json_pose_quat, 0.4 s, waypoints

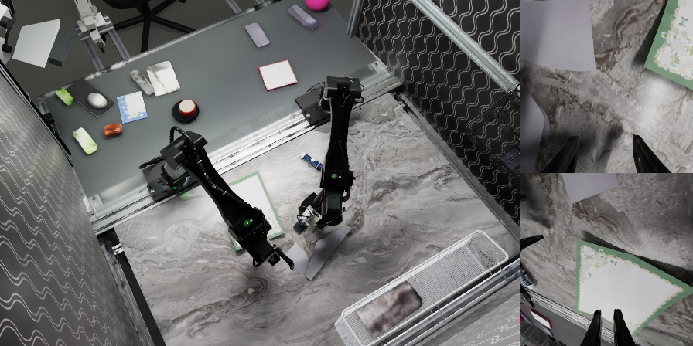R 312 -168 90, -19 36 -91, 7 -92 -38, 12. L 352 -5 25, 3 -38 -92, -96 -28 8, 51. Camera 729 -393 1390, -40 22 -89, 49 87 0
{"right": {"position": [0.312, -0.168, 0.090], "rotation": [0.190, -0.976, -0.053, 0.089], "gripper": 0.012}, "left": {"position": [0.352, -0.005, 0.025], "rotation": [0.146, 0.790, -0.582, 0.128], "gripper": 0.051}}

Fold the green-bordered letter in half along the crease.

{"right": {"position": [0.308, -0.169, 0.078], "rotation": [0.188, -0.977, -0.050, 0.085], "gripper": 0.011}, "left": {"position": [0.301, -0.012, 0.066], "rotation": [0.135, 0.775, -0.596, 0.162], "gripper": 0.058}}
